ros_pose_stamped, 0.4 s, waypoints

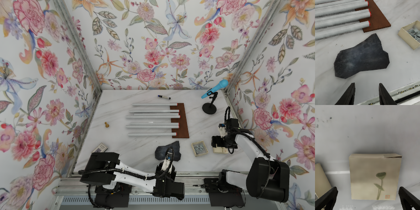R 219 -343 52, 19 -1 -98, -6 -100 0, 94. L 94 3 88, 77 -24 -59, -31 -95 -1, 37. Camera -133 63 887, 63 0 -77, -1 -100 0
right_pose: {position: {x: 0.2190, y: -0.3425, z: 0.0516}, orientation: {x: 0.995, y: -0.032, z: 0.095, w: 0.004}}
right_gripper: {position: 0.0937}
left_pose: {position: {x: 0.0940, y: 0.0028, z: 0.0884}, orientation: {x: 0.882, y: -0.140, z: 0.446, w: 0.065}}
left_gripper: {position: 0.0368}

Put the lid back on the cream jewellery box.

right_pose: {position: {x: 0.2245, y: -0.3528, z: 0.0423}, orientation: {x: 0.995, y: -0.028, z: 0.100, w: 0.004}}
right_gripper: {position: 0.0948}
left_pose: {position: {x: 0.0942, y: 0.0028, z: 0.0885}, orientation: {x: 0.881, y: -0.140, z: 0.446, w: 0.065}}
left_gripper: {position: 0.0366}
